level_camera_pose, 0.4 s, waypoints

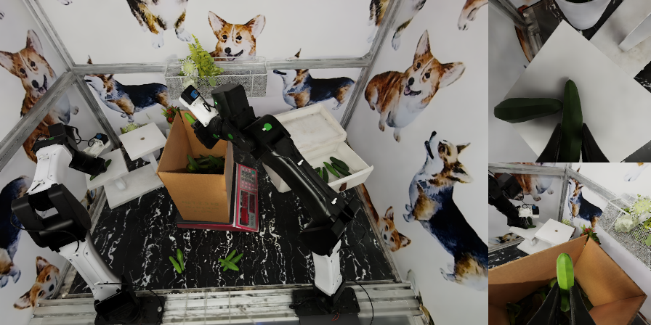R -135 413 493, -71 39 58, 55 -20 81, 12. L -555 674 547, -4 90 43, 95 17 -27, 22. Camera 854, 0 76 65, 100 1 0
R466603373429539558555480581012 L361669387496590543595517473022

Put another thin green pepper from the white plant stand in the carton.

R467603373429540558555480581040 L363664385493591541595519477018
